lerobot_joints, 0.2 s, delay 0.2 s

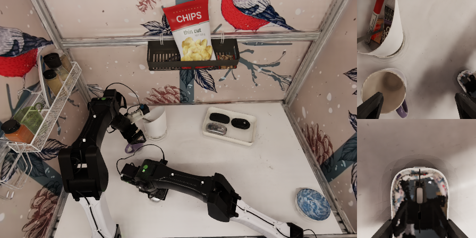R joints 71 156 148 -81 13 87, 221 163 23, 21 -6 -98, -34 -94 -2, 57. L joints 1 111 102 -70 27 55, 411 238 171, 18 -43 -89, -83 -54 10, 86. Camera -107 62 871, 65 0 -76, -2 -100 -2
{"right_j1.pos": 70.6, "right_j2.pos": 156.3, "right_j3.pos": 148.0, "right_j4.pos": -80.7, "right_j5.pos": 13.1, "right_j6.pos": 87.5, "right_grip.pos": 66, "left_j1.pos": 1.3, "left_j2.pos": 111.1, "left_j3.pos": 101.7, "left_j4.pos": -69.7, "left_j5.pos": 27.0, "left_j6.pos": 54.7, "left_grip.pos": 99}

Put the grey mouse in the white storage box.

{"right_j1.pos": 69.8, "right_j2.pos": 152.1, "right_j3.pos": 144.1, "right_j4.pos": -79.8, "right_j5.pos": 12.9, "right_j6.pos": 86.8, "right_grip.pos": 37, "left_j1.pos": 1.3, "left_j2.pos": 111.1, "left_j3.pos": 101.7, "left_j4.pos": -69.7, "left_j5.pos": 27.0, "left_j6.pos": 54.7, "left_grip.pos": 100}
